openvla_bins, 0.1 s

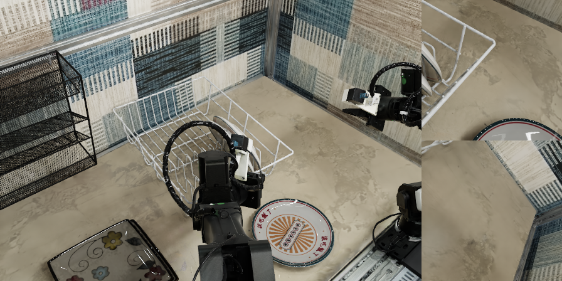R 357 -88 1133, -66 -11 75, 25 -97 8, 22. L 99 83 986, 53 -23 81, 85 11 -52, 28. Camera 910, 1 -75 -66

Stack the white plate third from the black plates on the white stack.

128 128 128 128 128 128 62 125 123 132 123 128 114 78
